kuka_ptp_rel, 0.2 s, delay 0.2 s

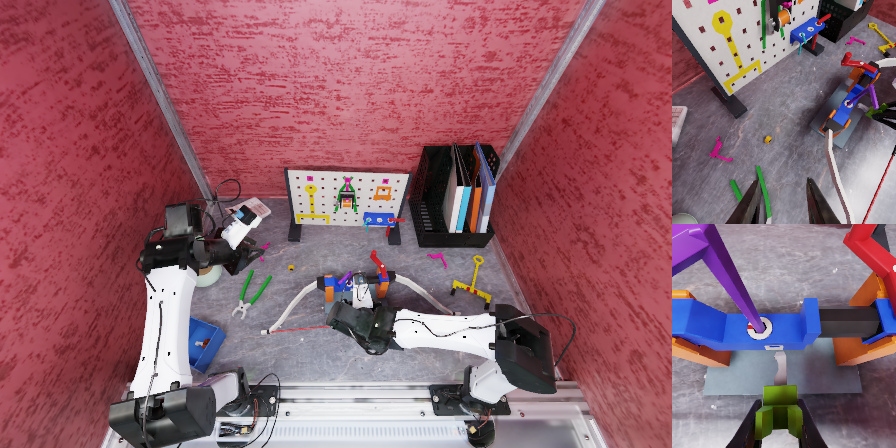R joints 69 94 58 -31 41 55, 229 -17 102, 72 4 -69, 9 -100 4, 23. L joints 12 71 80 -66 41 45, 289 253 295, 53 -56 -64, -72 -69 0, 35. Camera -111 64 879, 63 -2 -77, -1 -100 2

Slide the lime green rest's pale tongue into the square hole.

R: PTP_REL {A1 0.08, A2 0.64, A3 -0.48, A4 0.83, A5 0.35, A6 0.46}
R: GRIP(0.0)
L: PTP_REL {A1 -0.06, A2 0.07, A3 0.05, A4 0.02, A5 0.33, A6 0.18}
L: GRIP(33.9)
